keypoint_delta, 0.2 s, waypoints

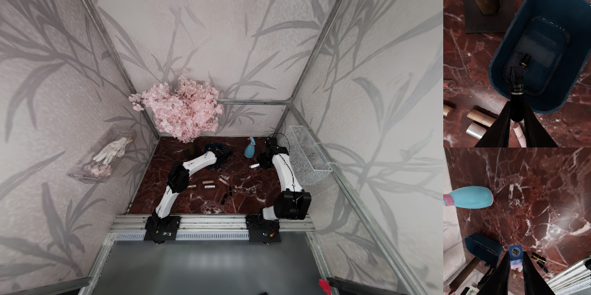R 267 703 441, -9 95 31, 32 32 -89, 20. L -45 801 500, -22 89 40, 86 -3 52, 19. Camera 899, 1 77 64, 100 -2 0

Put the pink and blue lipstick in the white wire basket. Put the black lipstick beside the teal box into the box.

R511458484529488521532483551 L507502528510492514519494529
